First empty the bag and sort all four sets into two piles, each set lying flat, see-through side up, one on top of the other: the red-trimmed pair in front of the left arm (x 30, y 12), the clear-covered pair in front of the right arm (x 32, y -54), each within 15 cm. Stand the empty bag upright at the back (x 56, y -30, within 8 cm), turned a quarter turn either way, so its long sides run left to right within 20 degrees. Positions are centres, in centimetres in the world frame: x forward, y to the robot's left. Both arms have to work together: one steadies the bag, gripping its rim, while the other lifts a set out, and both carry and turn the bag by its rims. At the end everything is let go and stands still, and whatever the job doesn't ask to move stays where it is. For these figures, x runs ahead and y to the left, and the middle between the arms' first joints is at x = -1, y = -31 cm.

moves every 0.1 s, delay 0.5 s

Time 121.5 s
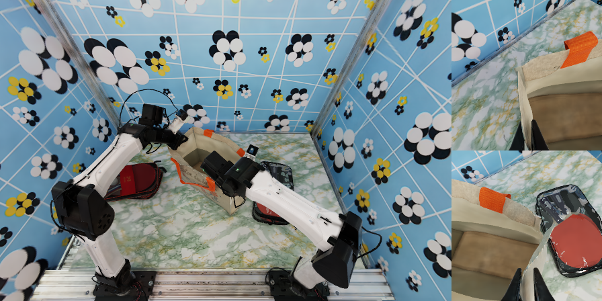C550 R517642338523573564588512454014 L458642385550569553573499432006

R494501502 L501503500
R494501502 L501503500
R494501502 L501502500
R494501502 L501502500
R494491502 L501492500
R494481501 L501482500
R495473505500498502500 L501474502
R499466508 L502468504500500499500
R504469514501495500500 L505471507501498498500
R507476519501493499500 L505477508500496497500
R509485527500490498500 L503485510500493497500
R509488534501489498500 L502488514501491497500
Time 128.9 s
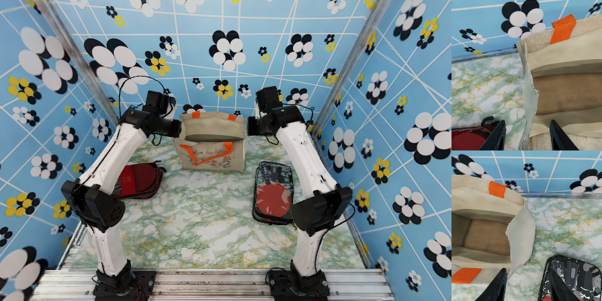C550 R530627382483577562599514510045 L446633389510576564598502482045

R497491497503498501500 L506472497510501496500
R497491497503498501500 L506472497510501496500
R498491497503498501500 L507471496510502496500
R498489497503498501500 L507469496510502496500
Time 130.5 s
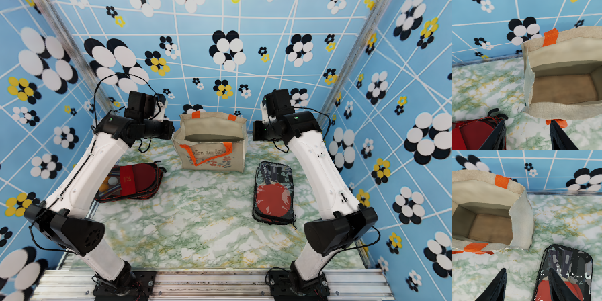C550 R533621372482575564598514511045 L444621379512569572598501482045

R500502500
R500502500
R500502500
R500502500
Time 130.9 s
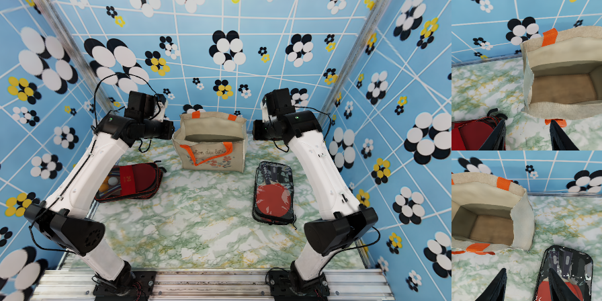C550 R532620372481574565598514512045 L444621379513569571598501482045

hold
R500502500
R501502500
R500502500
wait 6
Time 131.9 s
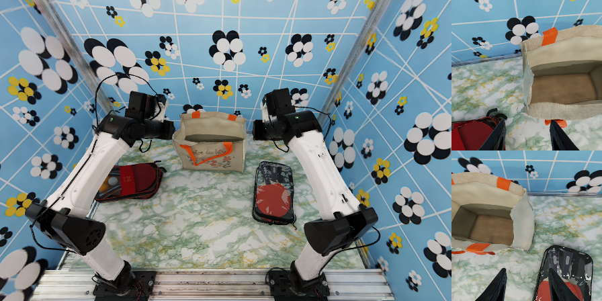C550 R532620372481574565598514512045 L444622379513569571598500482045

hold
hold
hold
hold
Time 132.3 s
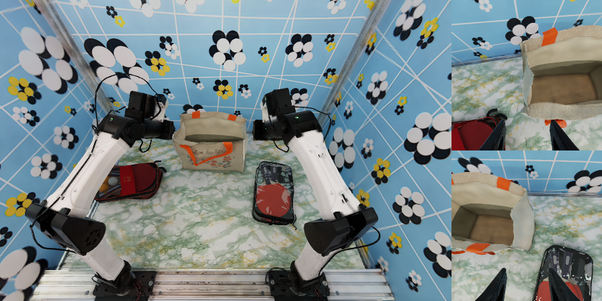C550 R532620372481574565598514512045 L444622379513569571598500482045

hold
hold
hold
hold
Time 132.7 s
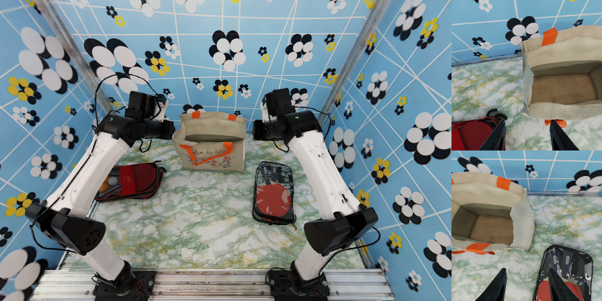C550 R532620372482574564598514512045 L444622379513569571598500482045

done
